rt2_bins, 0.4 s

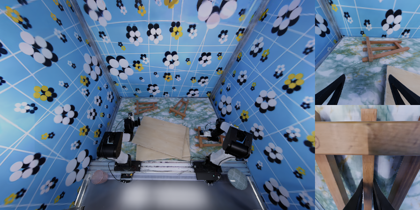R 217 -387 18, -3 13 -99, 98 -17 -5, 19. L 385 308 99, 93 5 -38, 5 -100 0, 92. Camera -114 48 905, 64 3 -77, 1 -100 -3

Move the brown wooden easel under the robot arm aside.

0 128 128 126 129 128 128 255 131 127 128 128 129 128 11
